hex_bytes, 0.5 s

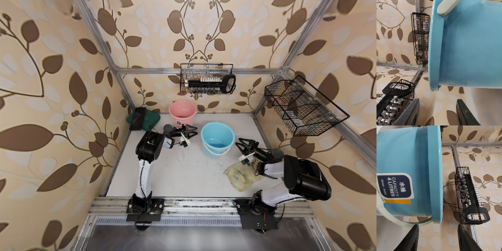R 315 619 370, -79 -5 61, 6 -100 -1, 47. L 48 631 463, 99 -10 3, 10 99 -6, 46. Camera 798, 0 78 63, 100 0 0

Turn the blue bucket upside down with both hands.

80080080080080080081B7FF7FF80380080080082A
